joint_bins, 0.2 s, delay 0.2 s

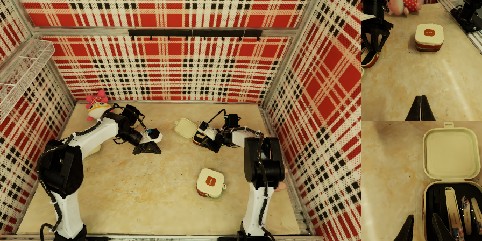R joints 2 117 73 -21 -41 -53, 444 -179 45, 31 66 -68, 90 -44 -2, 24. L joints -22 113 90 -55 54 76, 326 31 150, -20 -79 -57, -97 24 1, 0. Camera -121 -60 883, 64 0 -76, 0 -100 1

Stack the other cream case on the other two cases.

128 128 129 128 128 128 71 128 128 128 128 128 128 0
